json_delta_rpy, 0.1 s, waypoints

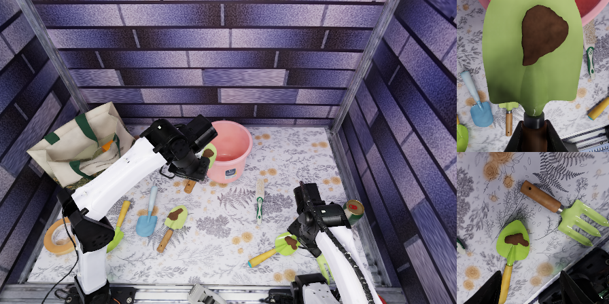R 145 -316 124, 18 -15 -97, -75 -67 -3, 60. L 293 19 246, 28 -10 -95, -29 -96 2, 22. Camera -142 -85 881, 64 1 -77, 1 -100 0

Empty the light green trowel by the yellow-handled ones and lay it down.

{"right": {"position": {"x": 0.7, "y": 0.9, "z": -0.3}, "rotation": {"roll": -0.2, "pitch": 0.2, "yaw": 0.6}}, "left": {"position": {"x": 65.8, "y": -6.7, "z": -8.8}, "rotation": {"roll": -0.2, "pitch": -2.3, "yaw": -10.1}, "grip": 0.00}}
